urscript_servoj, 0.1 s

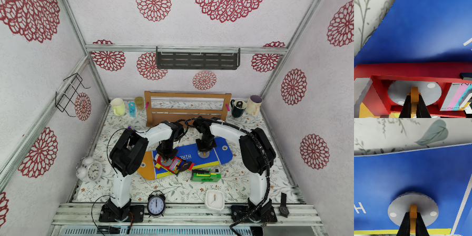R joints 32 117 84 -60 -1 23, 313 -104 40, -1 0 -100, 16 -99 0, 8. L joints -35 116 80 -65 1 -3, 260 111 39, -15 9 -98, -55 -83 1, 8. Camera -140 60 876, 64 -1 -77, 0 -100 1
servoj([0.5572, 2.0380, 1.4638, -1.0456, -0.0247, 0.3972]) # right
rq_move(235) # right
servoj([-0.6172, 2.0181, 1.4009, -1.1396, 0.0208, -0.0522]) # left
rq_move(234) # left

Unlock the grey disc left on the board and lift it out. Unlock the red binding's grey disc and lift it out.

servoj([0.5513, 2.0390, 1.4691, -1.0424, -0.0138, 0.3162]) # right
rq_move(255) # right
servoj([-0.5844, 2.0229, 1.4126, -1.1165, 0.0322, -0.2928]) # left
rq_move(255) # left
